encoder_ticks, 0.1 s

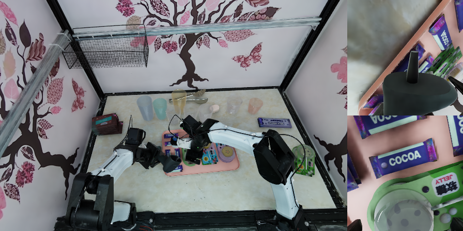R joints 48 121 92 -49 -7 -32, 284 44 52, 4 25 -97, 98 -18 0, 90. L joints -8 78 36 -25 33 -64, 260 187 66, 27 -56 -78, 69 -45 57, 33. Camera -120 76 886, 60 5 -79, 2 -100 -5
2597,3421,3096,1489,1964,1689,90,1956,2935,2462,1759,2423,1323,33

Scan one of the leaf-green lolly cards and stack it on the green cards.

2598,3424,3079,1502,1961,1692,90,1956,2935,2462,1759,2423,1323,0
